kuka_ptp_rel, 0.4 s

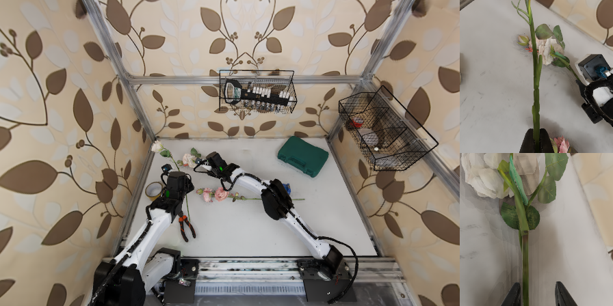R joints 47 159 138 -20 16 -36, 504 175 45, 70 36 -62, 71 -38 59, 28. L joints -10 60 37 -18 -15 -36, 320 285 166, 78 9 -61, 37 -87 34, 2. Camera -126 65 905, 64 1 -77, 0 -100 -1

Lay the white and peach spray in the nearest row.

R: PTP_REL {A1 -0.78, A2 1.23, A3 0.84, A4 0.63, A5 -0.70, A6 -0.60}
R: GRIP(29.3)
L: GRIP(0.0)
